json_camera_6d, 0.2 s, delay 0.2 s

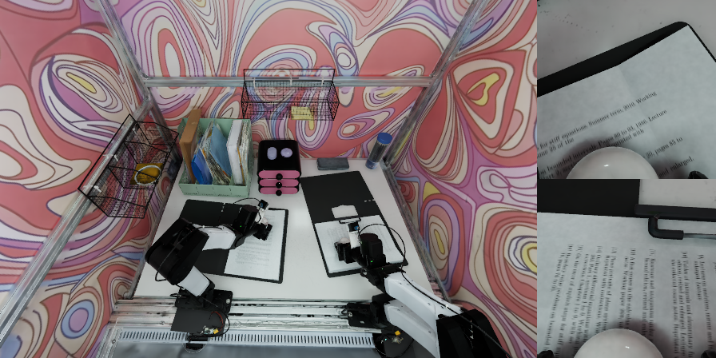R 317 260 893, -14 -13 98, 98 -17 11, 77. L -27 188 962, 42 -3 91, 82 43 -37, 81. Camera 891, -2 -63 -77
{"right": {"position": [0.317, 0.260, 0.893], "rotation": [-0.152, -0.977, -0.147, 0.979, -0.169, 0.115], "gripper": 0.077}, "left": {"position": [-0.027, 0.188, 0.962], "rotation": [0.380, -0.902, -0.204, 0.824, 0.430, -0.369], "gripper": 0.081}}

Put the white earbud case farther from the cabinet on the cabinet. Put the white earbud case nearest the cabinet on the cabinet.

{"right": {"position": [0.315, 0.261, 0.893], "rotation": [-0.160, -0.977, -0.144, 0.976, -0.178, 0.122], "gripper": 0.078}, "left": {"position": [-0.026, 0.186, 0.963], "rotation": [0.376, -0.902, -0.214, 0.825, 0.431, -0.366], "gripper": 0.080}}
